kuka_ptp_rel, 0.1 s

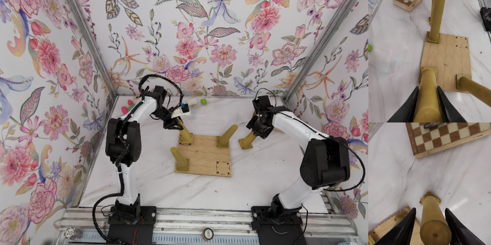R joints 9 95 71 -48 11 49, 366 -277 118, 34 -14 -93, -65 -75 -12, 55. L joints -13 116 97 -61 41 70, 383 102 146, -1 -66 -75, -100 -5 5, 34. Camera -148 75 858, 61 1 -79, 0 -100 -1

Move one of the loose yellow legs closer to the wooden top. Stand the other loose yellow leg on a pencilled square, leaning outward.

R: PTP_REL {A1 0.00, A2 0.04, A3 -0.21, A4 0.27, A5 0.00, A6 0.00}
R: GRIP(55.4)
L: PTP_REL {A1 0.28, A2 -0.16, A3 -1.17, A4 1.11, A5 -0.17, A6 0.41}
L: GRIP(26.8)
